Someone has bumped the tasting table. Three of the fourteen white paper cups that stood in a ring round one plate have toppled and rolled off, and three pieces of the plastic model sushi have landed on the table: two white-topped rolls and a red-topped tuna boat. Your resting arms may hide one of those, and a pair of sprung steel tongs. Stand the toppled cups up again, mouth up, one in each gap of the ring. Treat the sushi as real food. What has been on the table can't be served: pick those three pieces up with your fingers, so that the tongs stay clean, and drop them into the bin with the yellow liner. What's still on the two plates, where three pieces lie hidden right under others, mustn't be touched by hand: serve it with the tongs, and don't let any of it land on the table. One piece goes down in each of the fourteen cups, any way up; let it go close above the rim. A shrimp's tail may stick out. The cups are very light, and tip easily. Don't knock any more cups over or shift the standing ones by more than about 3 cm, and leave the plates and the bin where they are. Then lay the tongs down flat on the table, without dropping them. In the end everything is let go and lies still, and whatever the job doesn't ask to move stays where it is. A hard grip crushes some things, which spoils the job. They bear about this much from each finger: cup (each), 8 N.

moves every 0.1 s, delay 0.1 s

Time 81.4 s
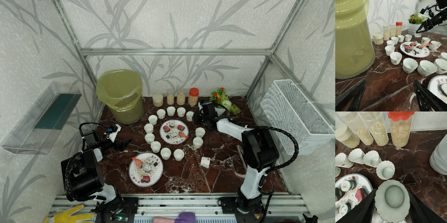C550 R549698402478573565598515515061 L441691367565530570573500432093

R502527501
R503530499
R503527499
R503526499
R503526499
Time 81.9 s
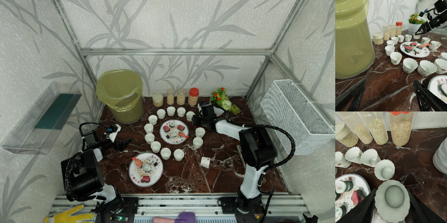C550 R548701403478572566598516515061 L441691367565530570573500432093

R504528498
R504528497497500499500
R504525497497500499500
R504521497
R504519497
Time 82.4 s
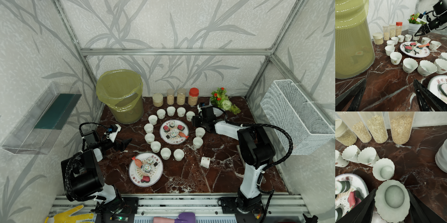C550 R548704403478571566598516516061 L441691367565530570573500432093

R504520497497501500500
R504520497497501500507
R504518497497501499507
R502511498498500500505
R500503499
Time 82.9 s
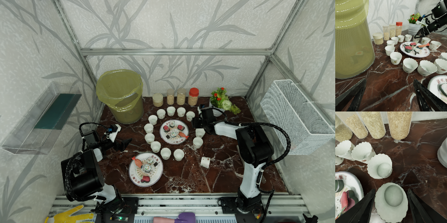C550 R550709402479574564598515515067 L441691367565530570573500432093

hold
hold
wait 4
R500495498499500500500
R501490497498500499500
R501483496
